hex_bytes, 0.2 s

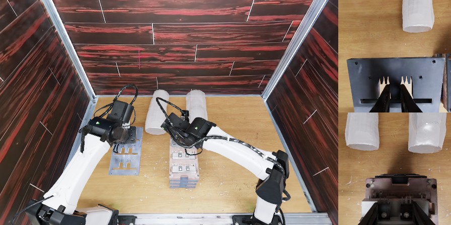R 51 679 399, -6 87 49, 100 7 -1, 44. L -176 646 395, 0 89 45, 100 0 -1, 12. Camera 890, 0 78 63, 100 1 0

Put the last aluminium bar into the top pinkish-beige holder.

7DD82B7F2800800800FFF800800800800800800FFF
